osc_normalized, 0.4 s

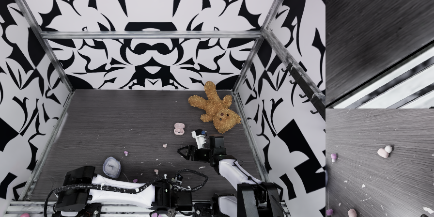R 251 -172 84, 39 74 -55, 25 -66 -71, 73. L 35 -77 65, 19 -6 -98, -57 -82 -6, 77. Camera -116 -61 891, 62 -1 -78, 0 -100 1

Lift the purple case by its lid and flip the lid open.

[-0.012, 0.089, -0.002, -0.067, -0.183, 0.119, -0.56, -0.201, 0.042, 0.014, 0.042, 0.136, -0.066, -0.63]
